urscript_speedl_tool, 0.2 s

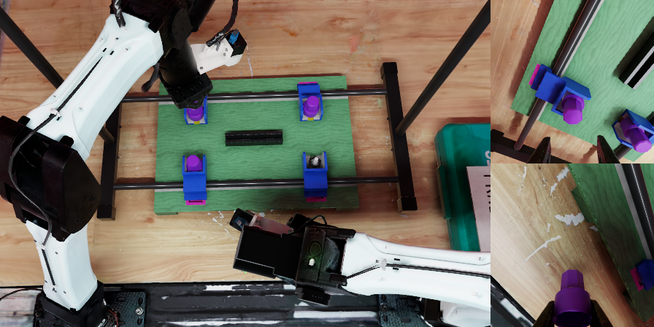R 58 779 120, -5 94 33, 47 -27 84, 31. L -120 714 373, 4 100 5, 51 2 -86, 37. Camera 846, -3 95 32, 100 3 0

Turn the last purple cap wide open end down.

speedl(in_tool([0.021, -0.090, -0.023, -0.22, 1.05, 0.75]), a=5) # right
rq_move(204) # right
speedl(in_tool([0.000, 0.000, 0.000, 0.00, 0.00, 0.00]), a=5) # left
rq_move(153) # left
